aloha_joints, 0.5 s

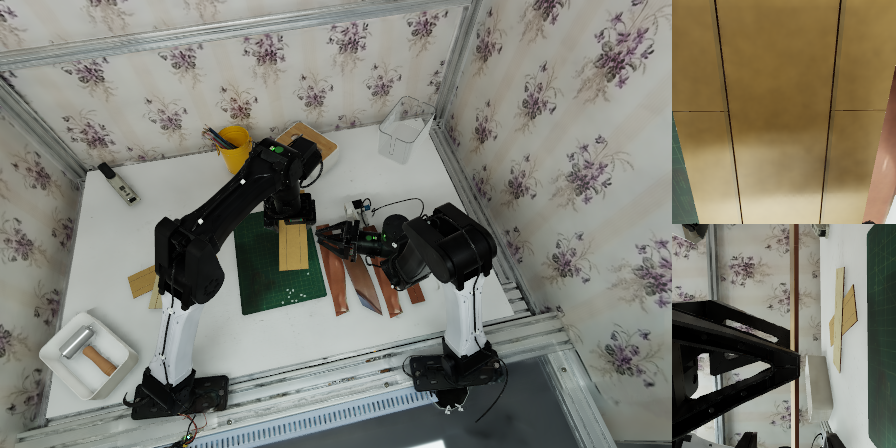R joints 22 119 32 85 -53 91, 313 -28 120, 25 97 -2, -3 -1 -100, 28. L joints -37 130 125 -85 0 -37, 345 40 127, -1 1 -100, 0 -100 -1, 66. Camera -96 -36 877, 50 -3 -86, -9 -100 -1
[-0.653, 2.276, 2.180, -1.492, 0.003, -0.646, 0.74, 0.379, 2.078, 0.559, 1.485, -0.925, 1.585, 0.32]

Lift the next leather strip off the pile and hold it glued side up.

[-0.651, 2.267, 2.180, -1.494, 0.003, -0.646, 0.70, 0.421, 2.095, 0.586, 1.474, -0.887, 1.588, 0.31]
